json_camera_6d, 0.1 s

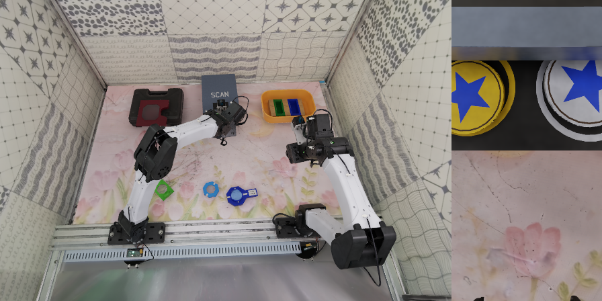R 253 5 875, -12 4 99, 97 -21 12, 53. L -14 -92 1047, -4 -8 100, 100 -7 3, 14. Camera 941, 0 -49 -87
{"right": {"position": [0.253, 0.005, 0.875], "rotation": [-0.215, -0.976, 0.017, 0.969, -0.211, 0.125], "gripper": 0.053}, "left": {"position": [-0.014, -0.092, 1.047], "rotation": [-0.065, -0.995, -0.078, 0.997, -0.068, 0.032], "gripper": 0.014}}

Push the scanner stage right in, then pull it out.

{"right": {"position": [0.253, 0.005, 0.875], "rotation": [-0.215, -0.976, 0.018, 0.969, -0.211, 0.125], "gripper": 0.054}, "left": {"position": [-0.010, -0.039, 1.015], "rotation": [-0.070, -0.996, -0.052, 0.997, -0.072, 0.036], "gripper": 0.000}}
